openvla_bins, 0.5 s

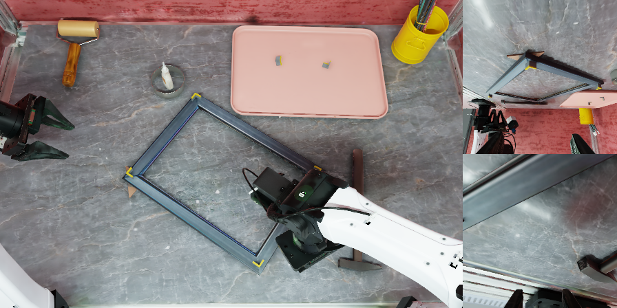R 145 190 747, 15 53 84, 87 -47 15, 28. L -318 -26 754, 65 31 69, 0 -91 41, 54. Camera 836, 1 -40 -92

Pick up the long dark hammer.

188 121 136 165 142 204 106 128 128 128 128 128 128 156
